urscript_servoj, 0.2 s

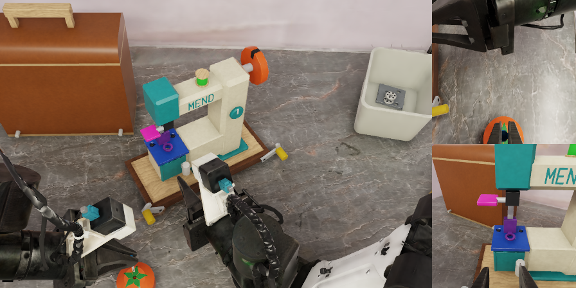R joints 56 103 28 69 25 2, 298 11 140, 85 51 -9, 52 -86 1, 26. L joints -25 56 26 -17 40 34, 183 97 125, 19 -80 -57, -97 -25 3, 5. Camera -29 0 681, 59 -4 -81, -2 -100 4
servoj([0.9734, 1.7960, 0.4927, 1.1987, 0.4290, 0.0299]) # right
rq_move(183) # right
servoj([-0.4332, 0.9841, 0.4565, -0.2931, 0.6950, 0.5862]) # left
rq_move(242) # left

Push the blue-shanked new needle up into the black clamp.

rq_move(182) # right
servoj([-0.4340, 0.9713, 0.5366, -0.3734, 0.6931, 0.5862]) # left
rq_move(255) # left
